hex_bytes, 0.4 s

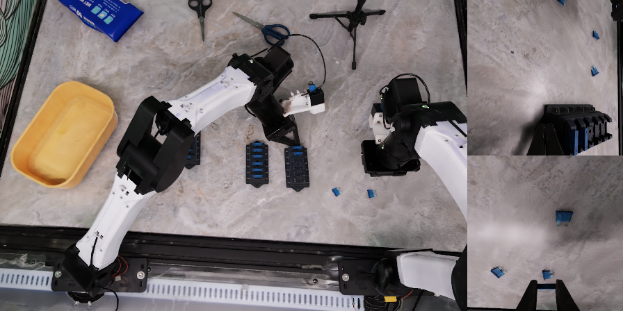R 281 785 222, 1 100 -2, 100 -1 2, 17. L 118 826 297, 58 70 -42, 10 -57 -81, 0. Camera 845, -3 95 31, 100 3 0

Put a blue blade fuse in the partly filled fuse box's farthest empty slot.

7C45A168F817BA7803F97800800800800800800FFF
